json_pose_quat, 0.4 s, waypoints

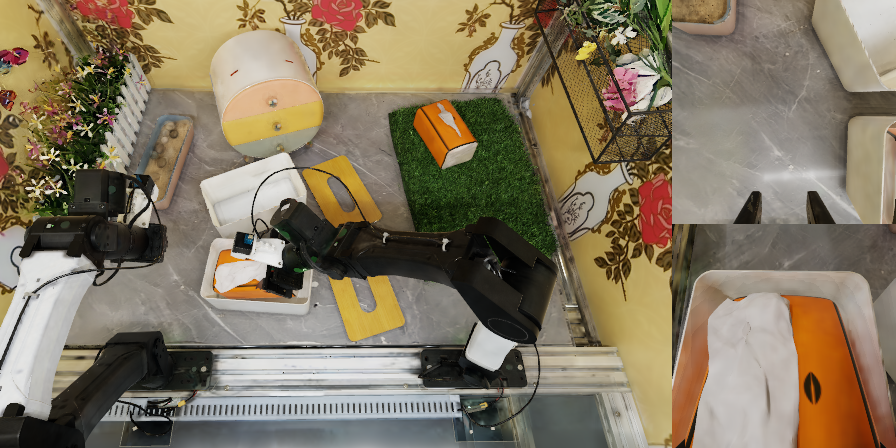R 181 108 99, 5 70 -71, 100 -6 1, 78. L 211 304 155, 38 -2 -92, -7 -100 0, 26. Camera -103 -20 846, 46 -2 -89, -1 -100 2
{"right": {"position": [0.181, 0.108, 0.099], "rotation": [0.259, -0.674, -0.633, -0.280], "gripper": 0.078}, "left": {"position": [0.211, 0.304, 0.155], "rotation": [0.005, 0.980, -0.036, 0.195], "gripper": 0.026}}

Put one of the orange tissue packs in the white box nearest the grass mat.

{"right": {"position": [0.179, 0.104, 0.089], "rotation": [0.255, -0.679, -0.631, -0.274], "gripper": 0.090}, "left": {"rotation": [0.005, 0.980, -0.035, 0.194]}}
